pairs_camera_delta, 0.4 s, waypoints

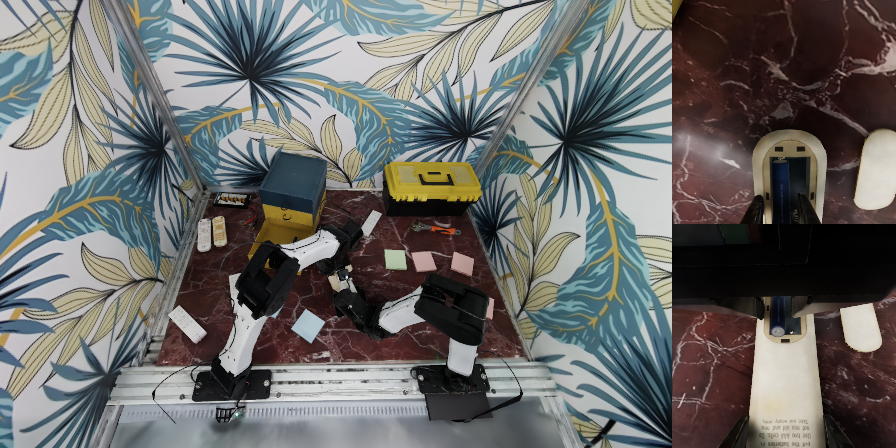R 17 224 944, -34 -25 91, 92 -29 26, 44. L -18 154 970, -11 44 89, 92 -30 26, 20. Camera 901, 5 -60 -80

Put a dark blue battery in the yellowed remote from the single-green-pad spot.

R: position x=-1 y=-2 z=-1 rotation rx=+0.3 ry=-0.5 rz=+0.6 grip=-44 | L: position x=-2 y=-1 z=-10 rotation rx=-4.2 ry=+1.1 rz=-0.1 grip=-3
